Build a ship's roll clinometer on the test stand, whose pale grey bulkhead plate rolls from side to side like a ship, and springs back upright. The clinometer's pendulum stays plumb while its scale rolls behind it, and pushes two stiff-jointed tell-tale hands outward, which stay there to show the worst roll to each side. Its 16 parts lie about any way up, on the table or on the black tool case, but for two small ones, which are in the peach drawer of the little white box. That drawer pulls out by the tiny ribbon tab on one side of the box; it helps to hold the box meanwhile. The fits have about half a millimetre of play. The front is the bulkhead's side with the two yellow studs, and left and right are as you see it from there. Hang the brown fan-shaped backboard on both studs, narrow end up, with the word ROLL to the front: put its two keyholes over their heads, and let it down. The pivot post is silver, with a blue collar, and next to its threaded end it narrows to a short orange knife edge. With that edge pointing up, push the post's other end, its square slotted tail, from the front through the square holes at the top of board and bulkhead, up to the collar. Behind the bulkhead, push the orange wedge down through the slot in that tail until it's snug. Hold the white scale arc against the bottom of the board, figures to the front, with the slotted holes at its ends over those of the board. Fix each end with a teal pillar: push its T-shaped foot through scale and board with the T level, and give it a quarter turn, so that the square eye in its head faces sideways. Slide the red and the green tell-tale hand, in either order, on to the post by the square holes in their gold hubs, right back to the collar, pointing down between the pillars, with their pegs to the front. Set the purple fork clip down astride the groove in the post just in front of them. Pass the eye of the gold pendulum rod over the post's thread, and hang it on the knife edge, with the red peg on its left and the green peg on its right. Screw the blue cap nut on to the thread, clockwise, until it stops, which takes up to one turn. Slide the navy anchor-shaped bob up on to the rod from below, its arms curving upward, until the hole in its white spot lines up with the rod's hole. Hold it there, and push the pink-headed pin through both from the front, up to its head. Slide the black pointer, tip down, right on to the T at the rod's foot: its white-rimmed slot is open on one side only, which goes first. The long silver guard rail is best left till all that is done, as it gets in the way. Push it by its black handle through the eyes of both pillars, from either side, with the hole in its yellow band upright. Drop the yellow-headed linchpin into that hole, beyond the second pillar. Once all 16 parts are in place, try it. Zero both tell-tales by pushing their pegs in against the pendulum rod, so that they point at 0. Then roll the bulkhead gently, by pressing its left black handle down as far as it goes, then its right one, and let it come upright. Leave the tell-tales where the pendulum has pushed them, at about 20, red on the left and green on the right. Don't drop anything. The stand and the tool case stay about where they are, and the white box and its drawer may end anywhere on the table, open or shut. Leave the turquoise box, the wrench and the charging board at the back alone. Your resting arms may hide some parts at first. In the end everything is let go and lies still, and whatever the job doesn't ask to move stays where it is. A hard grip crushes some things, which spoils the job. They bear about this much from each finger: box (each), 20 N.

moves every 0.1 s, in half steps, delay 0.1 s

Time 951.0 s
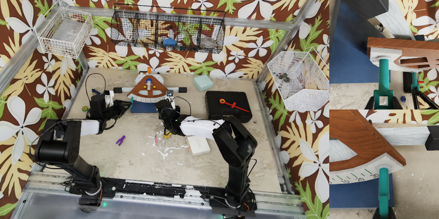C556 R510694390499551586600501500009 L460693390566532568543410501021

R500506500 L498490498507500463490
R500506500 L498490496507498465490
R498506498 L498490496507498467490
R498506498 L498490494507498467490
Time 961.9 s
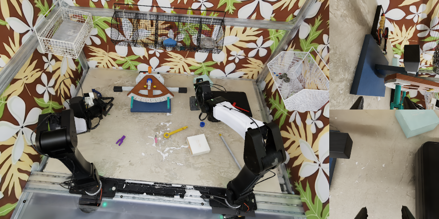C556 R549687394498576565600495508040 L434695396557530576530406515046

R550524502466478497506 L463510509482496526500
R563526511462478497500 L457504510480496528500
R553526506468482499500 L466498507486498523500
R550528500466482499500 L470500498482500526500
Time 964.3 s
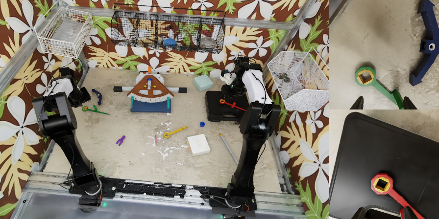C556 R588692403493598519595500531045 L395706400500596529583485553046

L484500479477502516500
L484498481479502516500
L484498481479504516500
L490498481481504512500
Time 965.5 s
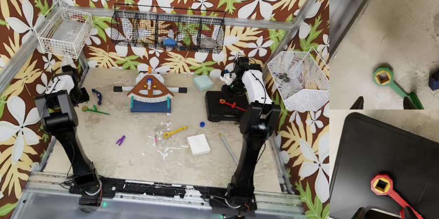C556 R588692403493598520595500531045 L391707397490598517585499553046

hold
hold
hold
hold
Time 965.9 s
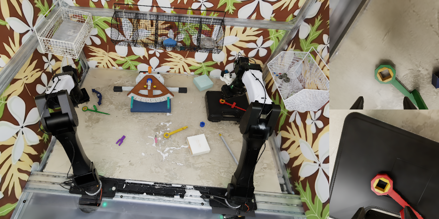C556 R588692403494598520595500531045 L391707397489598516585500553046

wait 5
L496508504
L495518506
L493534509
L491546509498500498500
L492554505
L496548498496498496500
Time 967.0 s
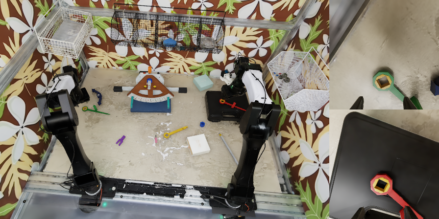C556 R588692403494598520595500531045 L391710399489598518585500553046

L498538498
L498534498
L498536498
L498540496
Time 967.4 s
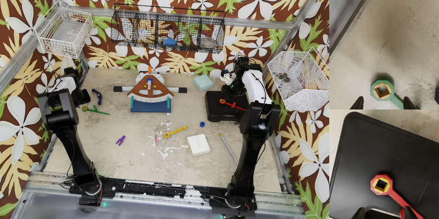C556 R588692403494598520595500531045 L390712400489598519585500553046

L499538492494500496500
L499536492
L499536492
L499532492
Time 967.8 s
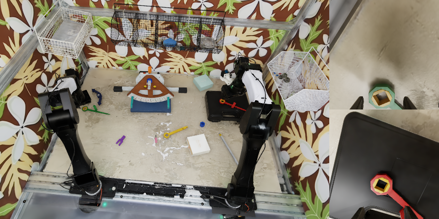C556 R588692403494598520595500531045 L390715401489598518585500553046

L499528492
L499524490
L499524490
L499524488
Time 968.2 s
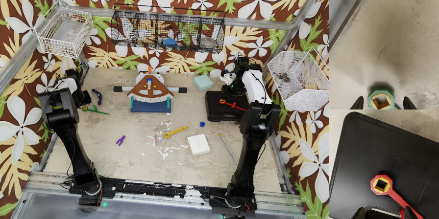C556 R588692403494598520595500531045 L390716401489598518585500553046

L499522490
L501520490
L499512492
L500504496
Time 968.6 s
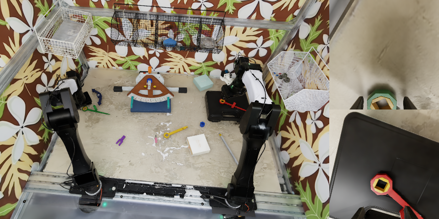C556 R588692403494598520595500531045 L390718400490598516585500553046

L498500498
hold
hold
L502498500502500500460
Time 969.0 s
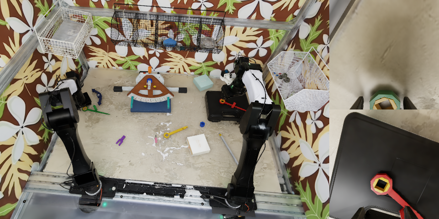C556 R588692403494598520595500531045 L390718400490598516585500553046

L502498500502500500460
L502498500500500500470
L502498500500500500470
L500498500500500500470
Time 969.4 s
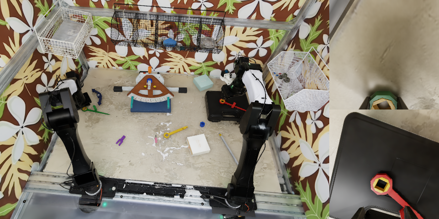C556 R588692403494598520595500531045 L390719400490598516585500553031

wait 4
L502490500
L504480500
L516458495504504504490
L529436492510506505490
L551420486523512512490
L569412488534518519490
L576416494542520525490
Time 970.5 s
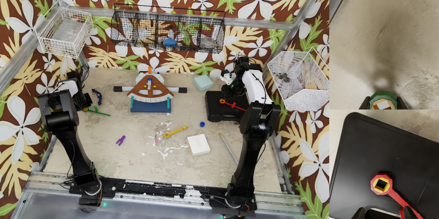C556 R588692403494598520595500531045 L397713394489597520587500549031

L571422506546518526490
L537440517538510521490
L534440519540510521490
L539438517544510523490
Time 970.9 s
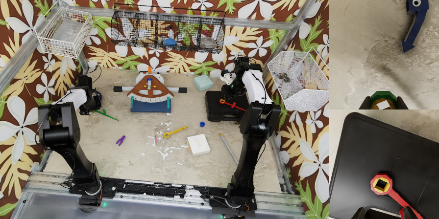C556 R588692403494598520595500531045 L409706392485592537592500539031

L537442509538508521490
L549430512544512523490
L550424518548510524490
L539436511542508521490
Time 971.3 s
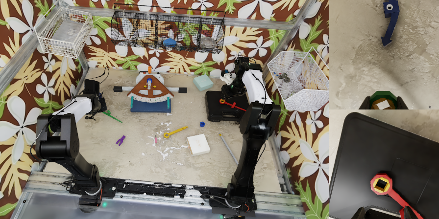C556 R588692403494598520595500531045 L418702388480584551595504531031

L547430512544508521490
L549424512548508520490
L539432509542506519490
L547426508546508518490
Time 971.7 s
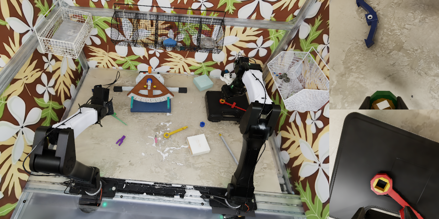C556 R588692403494598520595500531045 L428697386480574564597508522031

L549422508548508518490
L541430505543506517490
L548424504545508516490
L550418504550508518490
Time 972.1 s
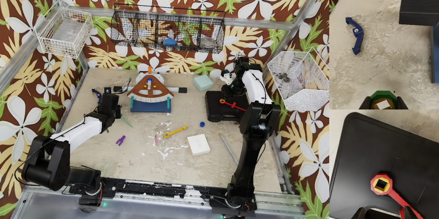C556 R588692403494598520595500531045 L436692384480562576598513515031

L542426503543504515490
L548420500545506514490
L552416500549506514490
L542424499543504513490
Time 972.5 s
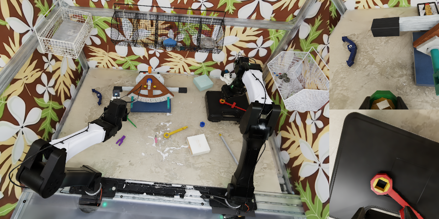C556 R588692403494598520595500531045 L446687382483548586598520509031

L550420496545506512490
L552414494549506512490
L544420492545504508490
L549418490545506508490
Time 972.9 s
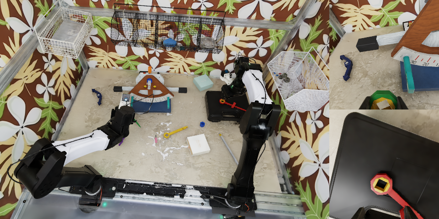C556 R588692403494598520595500531045 L456681379488532594596528502031

L554416492547506508490
L548428492541504507490
L554430492541508509490
L557422491545508508490
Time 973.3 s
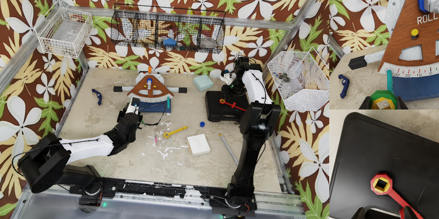C556 R588692403494598520595500531045 L465675377493517598593535500031

L550428492541508505490
L556428503540510503490
L553426516540510501490
L560430521538512499490
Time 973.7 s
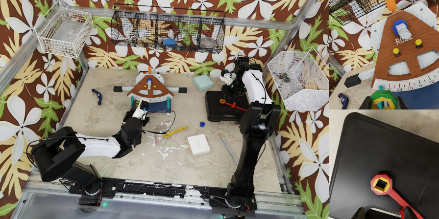C556 R588692403494598520595500531045 L474672378499503600590544499031

L558428527536512495490
L551422530533512491490
L540430529529510490490
L534440523525510490490
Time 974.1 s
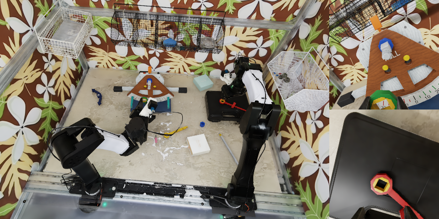C556 R588692403494598520595500531045 L481669382505493600588548499031

L526450522521508492490
L522454518517506493490
L515458517515504491490
L514460519513504489490
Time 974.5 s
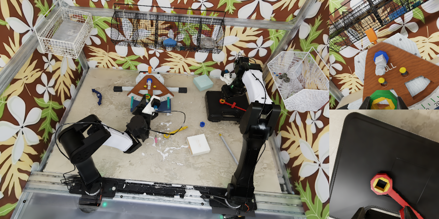C556 R588692403494598520595500531045 L484667384508489599587549499031

L510464521513504489490
L510466519511504489490
L509466515511504489490
L511466511511504489490
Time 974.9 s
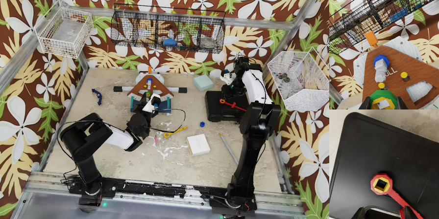C556 R588692403494598520595500531045 L484667387508488599587549499031

L511468509509502489490
L509468507509502491490
L508468505509502489490
L508468505509502491490
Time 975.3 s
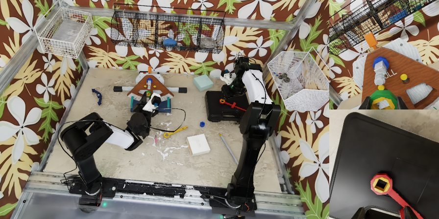C556 R588692403494598520595500531045 L484667387508487599587549499031

L508468505509502491490
L506472504507502491490
L502484502505502494490
L500492500
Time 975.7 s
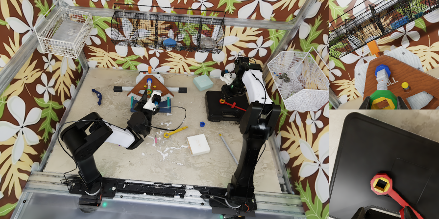C556 R588692403494598520595500531045 L485663388508484598589546500031

hold
hold
hold
hold
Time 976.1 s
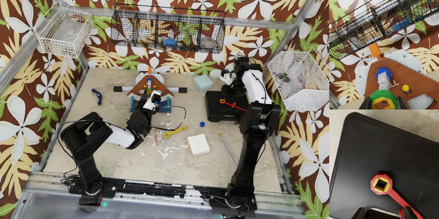C556 R588692403494598520595500531045 L485662388509483598589545500031

L500502502
L500502504
L503500508
L503498512
L503500516
L503502518
L504508520
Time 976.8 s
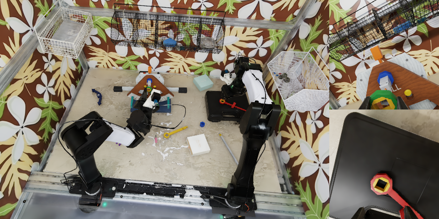C556 R588692403494598520595500531045 L485661390508481598590544501031

L504510522
L504508520
L502508524
L500508530496498504490
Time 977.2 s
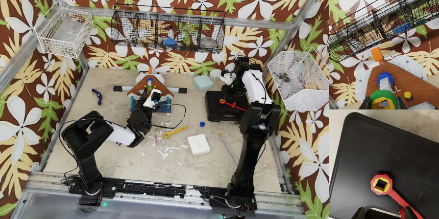C556 R588692403494598520595500531045 L486661390509481598590543500031

L500508530496498504490
L499508532496498504490
L494508531494496504490
L492508529494496504490
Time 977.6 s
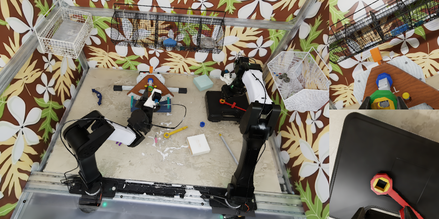C556 R588692403494598520595500531045 L487661390510481598590543499031

L492508529494496504490
L492508529494496504490
L492508529494496504490
L490508529494494504490
L490508529495494506490
L490508529495494506490
L490508529495494506490
L490508529495494506490
L490508529495494506490
L490508529495494506490
L490508529495494506490
L490508525495494506490
L490508523494494504490
L491510517494494504490
L491510511494494504490
L491510507494492504490
L490510501494492498490
L490510497493492493490
L490510497492494479490
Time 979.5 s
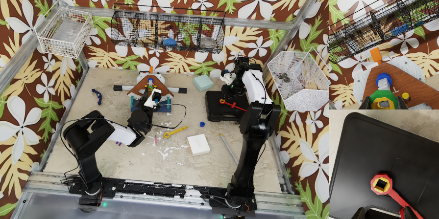C556 R588692403494598520595500531045 L486661390510481598591542499031

L492510497493496464490
L492510499495496464490
L496508498495496468490
L496506498496496478490
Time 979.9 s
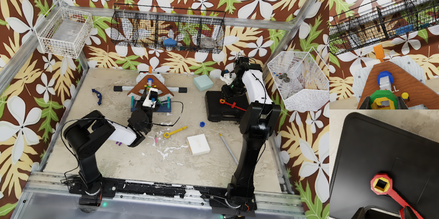C556 R588692403494598520595500531045 L485662390506481598596528500031

L496504496497496486490
L498504496497496492490
L498504496498496494490
L500504496
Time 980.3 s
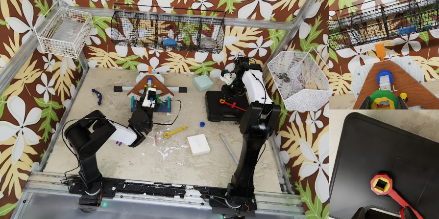C556 R588692403494598520595500531045 L485662390504482598597523500031

L500502498
hold
hold
L502504498
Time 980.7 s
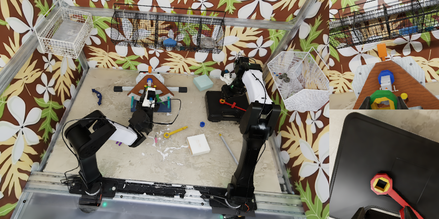C556 R588692403494598520595500531045 L484662390502482598598521502031

L502504500
L502504500
L502504500
L502504500
L502504500
L504504500
L506504500
L506502500
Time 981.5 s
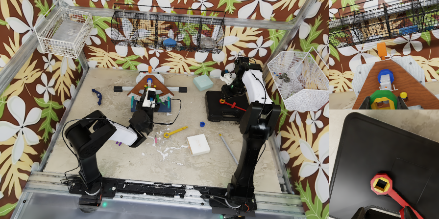C556 R588692403494598520595500531045 L485662390502482598598521501031

L504500500
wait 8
L500498504
L500498506
L501500508
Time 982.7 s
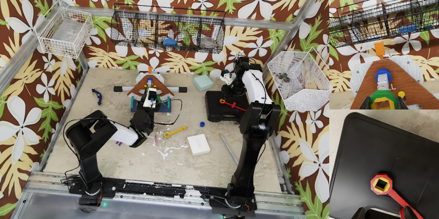C556 R588692403494598520595500531045 L486662390502482598598521501031

L499500508
L499502510
L499502510
L499502510
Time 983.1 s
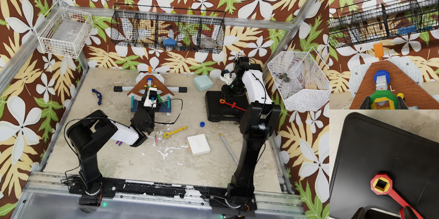C556 R588692403494598520595500531045 L486662391503482598598521501031

L499502508
L499502508
L499502508
L499502508
L499502508
L499502508
L499502508
L499502508
L499502508
L499502508
L499502508
L499502508
L497502508
L495502508
L495502508
L493502509
L493502509
L493502509
L493502509
L493502509
L493502509
L493502509
L493502509
L493502509
L493502509
L493502509
L493502509
L493502509
L493502509
L493502507
L492502505
L494502504
L494502502
L494502500
L494502500
L494502500
L494502500
L494502500
L494502500
L494502500
L494502500
L494502500
L494502500
L494502500
L494502500
L494502500
L494502500
L494502500
L494502498
L494502498
L492500499
L492500497
L494502496
L494502496
L492502497
L492502497
L494502496
L494500496
L494500496
L496498498
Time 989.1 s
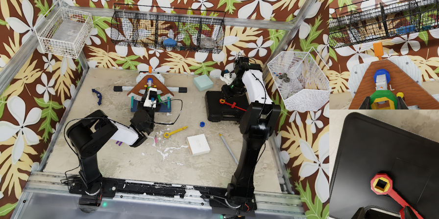C556 R588692403494598520595500531045 L486663391503483598598522501031

L500496496
L502496496
L502496496
L502496496
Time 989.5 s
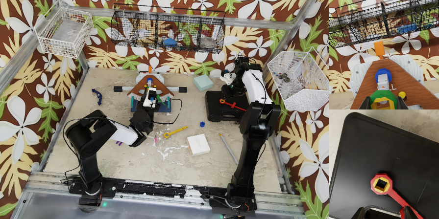C556 R588692403494598520595500531045 L485663391503483598597522501031

L502496496
L500496498
hold
hold
hold
hold
L498496500
L498496500
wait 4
L500498502
L500498506
L499498508
L501498510
L503498512
L503500514
L503500514
L503500514
L503500514
L503500514
L503502512
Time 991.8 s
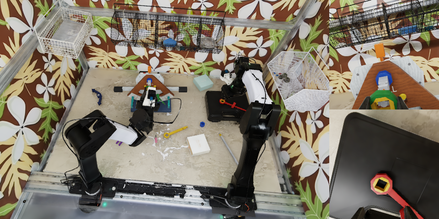C556 R588692403494598520595500531045 L485662391503482598598521501031

L503504508
L504504504
L504502500
L504502500
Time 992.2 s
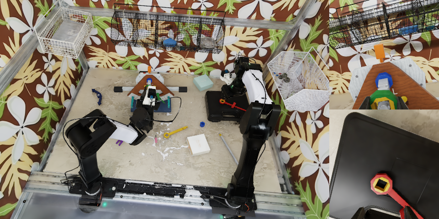C556 R588692403494598520595500531045 L485662393503482598598522501031

L502504498
L502502498
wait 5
L502502502
L502502504
L503502508
L503500512
L501500514
L501500514
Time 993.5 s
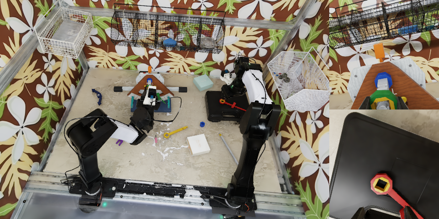C556 R588692403494598520595500531045 L485662394503482598598521501031

L503500512
L501500508
L502502506
L502502506
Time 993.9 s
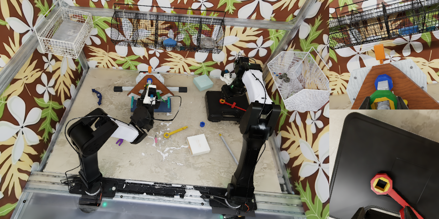C556 R588692403494598520595500531045 L485662394503482598598521501031

L502502506
L502502504
hold
hold
hold
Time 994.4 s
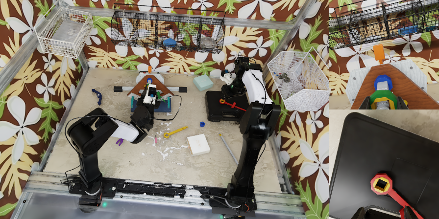C556 R588692403494598520595500531045 L486662395503482598598521501031

hold
L498500504
L499500508
L499500510
L501502512
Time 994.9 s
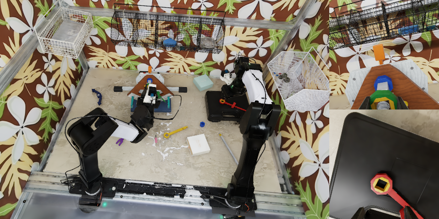C556 R588692403494598520595500531045 L485662396503482598598522501031

L501502512
L501502512
L500502506
L500502502
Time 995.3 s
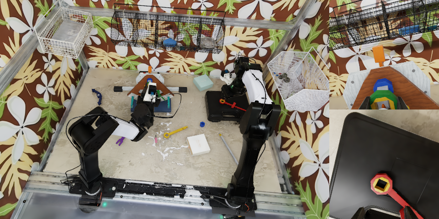C556 R588692403494598520595500531045 L485662398503482598598522501031

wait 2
L500502504
L501502508
L501502510
L501502510
